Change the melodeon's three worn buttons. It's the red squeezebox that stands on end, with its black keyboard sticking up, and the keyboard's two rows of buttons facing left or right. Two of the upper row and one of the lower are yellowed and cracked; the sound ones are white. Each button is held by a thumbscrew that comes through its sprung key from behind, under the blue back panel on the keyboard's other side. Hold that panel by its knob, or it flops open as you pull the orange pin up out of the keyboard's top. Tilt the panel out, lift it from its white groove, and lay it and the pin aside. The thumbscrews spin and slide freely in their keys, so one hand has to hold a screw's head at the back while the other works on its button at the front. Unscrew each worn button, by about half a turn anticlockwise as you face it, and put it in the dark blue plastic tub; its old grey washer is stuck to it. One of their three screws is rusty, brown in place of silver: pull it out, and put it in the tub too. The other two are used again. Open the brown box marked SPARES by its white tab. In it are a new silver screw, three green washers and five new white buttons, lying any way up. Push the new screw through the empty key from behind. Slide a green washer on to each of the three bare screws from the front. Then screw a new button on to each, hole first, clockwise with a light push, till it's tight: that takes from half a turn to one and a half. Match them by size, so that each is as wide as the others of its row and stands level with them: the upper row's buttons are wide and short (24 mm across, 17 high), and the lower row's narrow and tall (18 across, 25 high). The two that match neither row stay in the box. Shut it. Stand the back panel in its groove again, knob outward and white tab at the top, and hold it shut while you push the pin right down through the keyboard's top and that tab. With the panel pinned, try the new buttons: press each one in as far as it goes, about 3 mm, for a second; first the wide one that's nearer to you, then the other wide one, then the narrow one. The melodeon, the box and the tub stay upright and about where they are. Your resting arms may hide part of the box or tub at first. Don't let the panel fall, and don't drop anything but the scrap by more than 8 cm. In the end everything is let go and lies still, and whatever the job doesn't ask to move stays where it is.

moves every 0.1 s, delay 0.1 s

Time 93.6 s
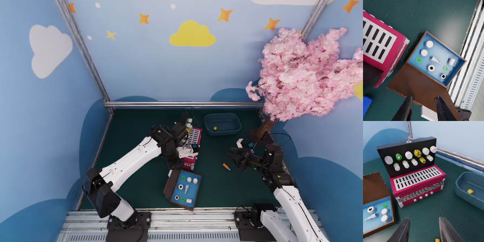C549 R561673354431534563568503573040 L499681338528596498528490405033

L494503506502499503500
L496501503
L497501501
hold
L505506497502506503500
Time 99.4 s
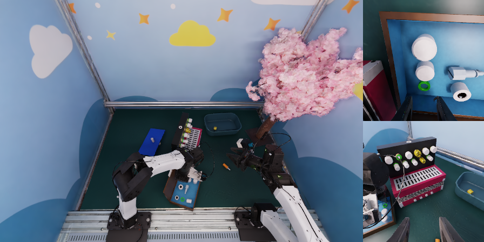C549 R561673354431534563568503573040 L504722338499600503474503404034

L502508502498499502500
L503503503
L504502504500499500500
L504502505500499500500
L504503505499499501500
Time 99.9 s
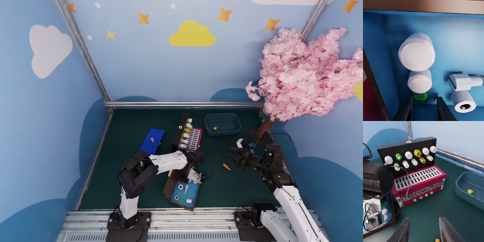C549 R561673354431534563568503573040 L503726338494600500474499404034

L504502504
L504501504
L503501503
L502501503
L502501503
L503501503
L503501503
L503501503
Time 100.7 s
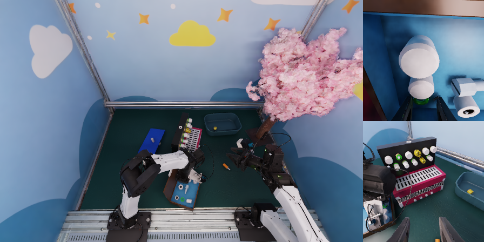C549 R561673354431534563568503573040 L503727338494600499474498404034

L502501502
L502501502
L502501501
L502501501500499500480
L502501501500500500480
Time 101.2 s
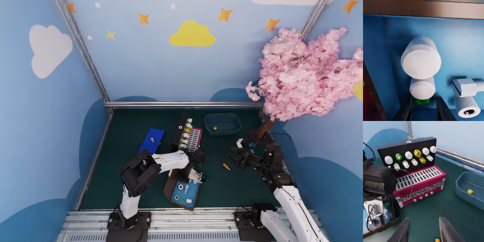C549 R561673354431534563568503573040 L504727338494600500474498403029

L500501499499500500489
L498501497498500501495
L498501497498500501495
L498501497498500501495
L498495497500500499505
L499490497501500498500
L500478497503500495500
L500466498506500491500
L513462494509500491500
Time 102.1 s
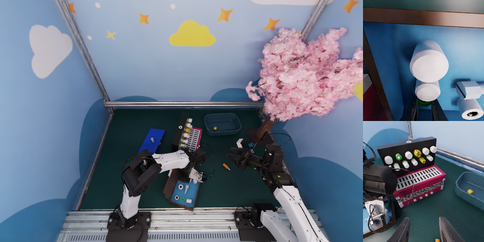C549 R561673354431534563568503573040 L504725339496600501474500403019

L526463491511499493500
L536471485510499497500
L538474484510497499500
L529479488508495502500
L524487485504495505500
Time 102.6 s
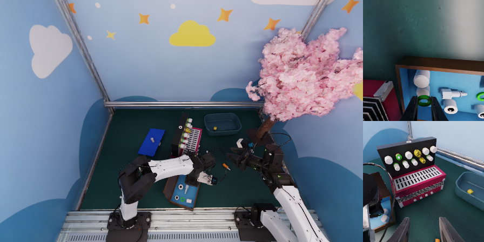C549 R561673354431534563568503573040 L520716332505599510472511405019

L522492482501495507500
L516493484500496506500
L514501481497497506500
L511506482494497507500
L508505487495498506500
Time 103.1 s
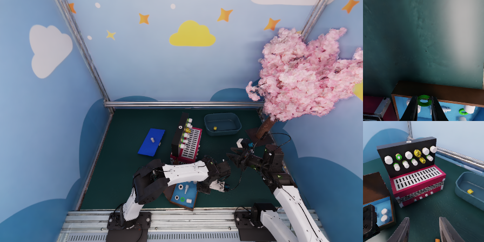C549 R561673354431534563568503573040 L530717325500600508474507404019

L506507488494499505500
L504505488495500504500
L507504489495500503500
L504505492497500502500
L500504495
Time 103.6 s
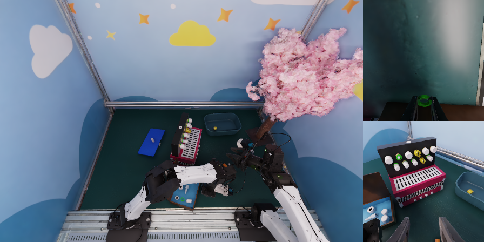C549 R561673354431534563568503573040 L534725320494600499474498403019

L498499498
L498500499
L497503499
L497506499
L496505499
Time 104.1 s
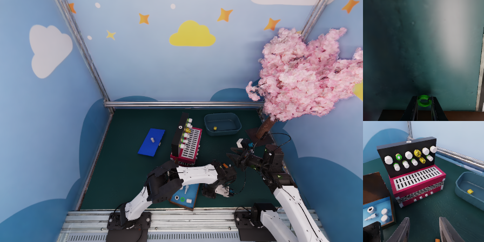C549 R561673354431534563568503573040 L534726320494600498475497403019

L497504499
L497504499
L496503499
L496502499
L496502499
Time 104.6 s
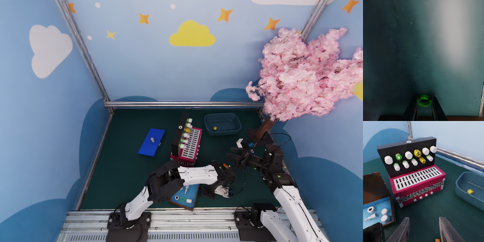C549 R561673354431534563568503573040 L534728320494600498475497403019

L496502499
L496502499
L496502499
L496502499
L496502499
L496502499
L496502499501500501514
L496502499501500501513
L496502500501500501509
L496502503
L496502502
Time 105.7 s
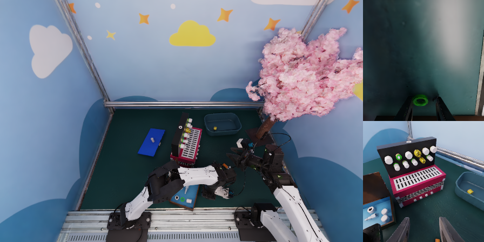C549 R561673354431534563568503573040 L534728319494600497474496403031

L496502502
L496496502503500499500
L496489502503500497500
L497477502504500495500
L498464503505500492500
L486457508504501492500
L477452514504502491500
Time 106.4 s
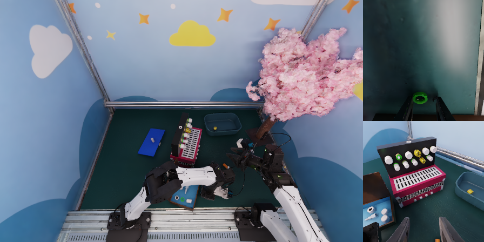C549 R561673354431534563568503573040 L533725318497600499474498403031

L480462514503502493500
L475467516502503494500
L471471513501505495500
L466470511501506495500
L463471507503507495507
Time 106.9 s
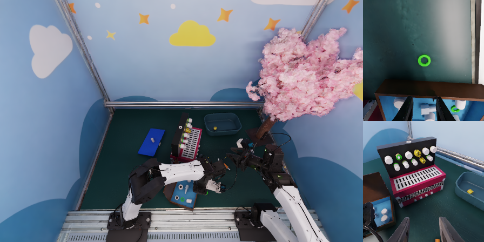C549 R561673354431534563568503573040 L522716323502600499474500403031

L461476501504508496507
L457483496505509498500
L472486499504507498500
L477489507505505498500
L479493512506503499500
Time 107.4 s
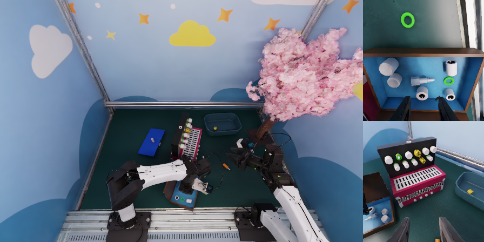C549 R561673354431534563568503573040 L509713322503600500468501405038

L474495512506503500500
L477493512506503500500
L487490510505503499500
L494493508505502498500
L496497506504502498500
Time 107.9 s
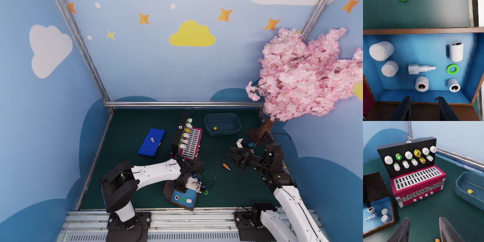C549 R561673354431534563568503573040 L502715324502600502467502406038

L496499505504502498500
L496498506504502498500
L498498506504501498500
L498499506504501499500
L497500506504501499500
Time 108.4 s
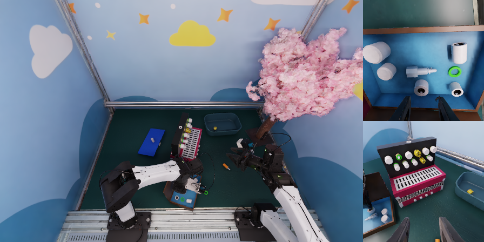C549 R561673354431534563568503573040 L501718324502600502467503406038

L497499506503501499500
L496497505
L497495505
L496495505
L496495504
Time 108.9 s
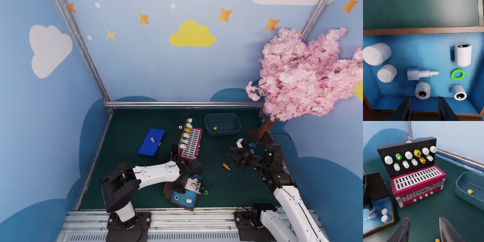C549 R561673354431534563568503573040 L502719324503600503467504406038

L496495504
L496495503
L497495502
L498495501
L499495501
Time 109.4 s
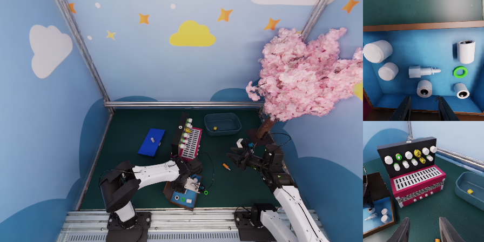C549 R561673354431534563568503573040 L501718326503600505466506406038

L499497500
L499499499
hold
hold
hold
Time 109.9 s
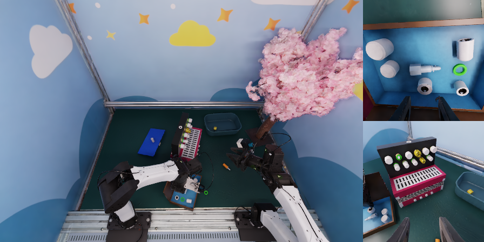C549 R561673354431534563568503573040 L501718325503600505466506406038

hold
L500502501500500501500
L500505501499500502500
L499509501498500504500
L499513502497500505500
L499516502497500506500
L500512503498500504500
L502510503498500503500
L503509503498500503500
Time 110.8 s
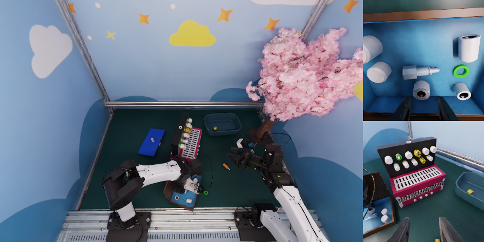C549 R561673354431534563568503573040 L499721325498600502466501406038

L503511503498500503500
L502511502498500503500
L502510502498500503500
L503508503
L503506503
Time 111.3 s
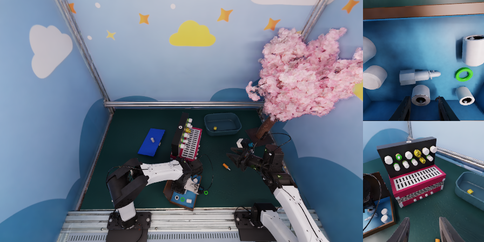C549 R561673354431534563568503573040 L499724325494600500466498406038

L503504503
L503504502
L503504502
L503504502
L503503502
